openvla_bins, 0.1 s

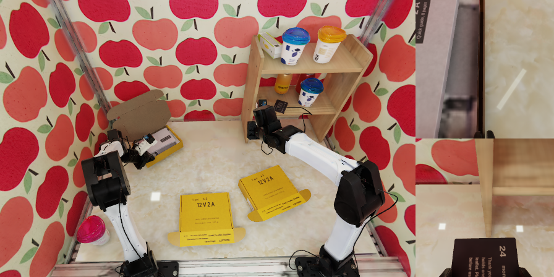R 200 -47 907, -4 -22 97, 100 -3 4, 52. L -256 90 1005, 56 15 82, 62 58 -53, 3. Camera 888, -1 -64 -77

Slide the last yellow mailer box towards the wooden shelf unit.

119 133 132 128 118 118 134 133 130 126 128 129 130 0
